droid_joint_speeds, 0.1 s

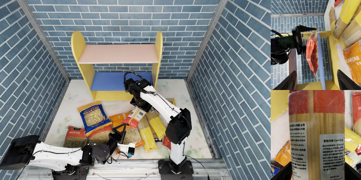R joints 38 107 106 -84 14 70, 309 -115 195, 19 -15 -97, -55 -83 2, 81. L joints -86 72 25 37 -52 83, 157 -6 207, 83 -54 -11, -8 8 -99, 74. Camera -123 -65 881, 64 -1 -77, -1 -100 0

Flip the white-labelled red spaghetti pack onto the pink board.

[0.01, 0.00, -0.01, 0.01, 0.00, 0.01, 0.55, 0.00, 0.00, 0.00, 0.00, 0.00, 0.00, 0.19]
